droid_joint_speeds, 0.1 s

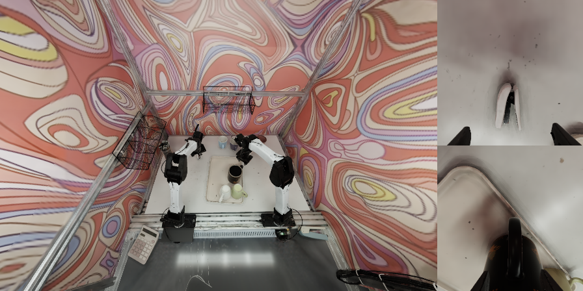R joints 29 119 108 -78 0 71, 355 -114 129, 0 0 -100, -69 -73 0, 46. L joints -11 121 96 -45 -9 -35, 484 232 78, 36 9 -93, 42 -91 7, 76. Camera -121 71 903, 63 -1 -77, -1 -100 1

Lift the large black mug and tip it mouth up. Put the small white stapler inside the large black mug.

[0.00, 0.00, 0.00, 0.00, 0.00, 0.00, 0.51, -0.01, 0.01, 0.01, -0.01, 0.00, -0.01, 0.17]
